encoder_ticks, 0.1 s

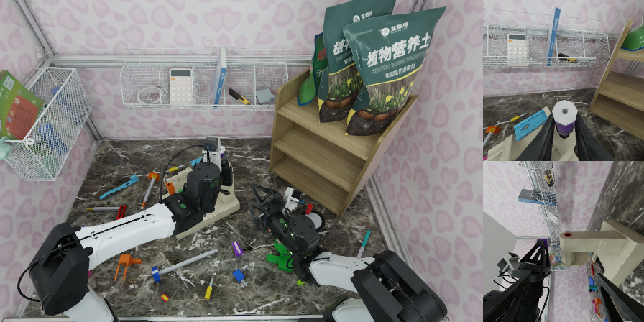R joints 33 77 17 64 -5 93, 310 -88 202, 79 60 6, 1 7 -100, 94. L joints -48 96 68 15 -38 -9, 406 7 275, 97 -17 -17, -16 -99 4, 26. Camera -122 -55 879, 64 0 -77, -1 -100 -1
2420,2922,2242,2771,1997,3106,94,1502,3139,2826,2222,1617,1941,26

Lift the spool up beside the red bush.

2420,2922,2242,2771,1997,3106,94,1503,3164,2802,2236,1619,1938,0
